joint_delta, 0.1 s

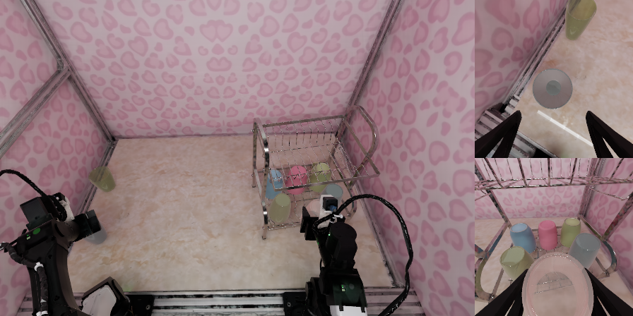R joints -4 10 20 -27 -2 -1, 225 -314 189, 95 -3 -31, -3 -100 0, 74. L joints 36 49 45 -52 4 5, 195 431 157, 48 27 -83, 50 -87 0, 93. Camera -132 -77 875, 64 1 -76, -1 -100 -2

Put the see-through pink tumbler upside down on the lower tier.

R460598459645428471460 L490547498566491489501
